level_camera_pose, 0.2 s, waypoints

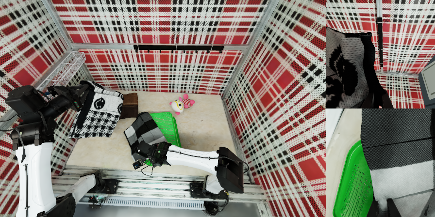R -62 740 249, -20 91 37, -45 -42 79, 9. L -324 366 399, 44 11 89, 3 -99 10, 9. Camera 862, 0 79 62, 100 0 0
R484685312480591537455458579009 L419591350544511589503401510009

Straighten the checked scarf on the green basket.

R484682313480591536455459579000 L419591350544511589505401510000
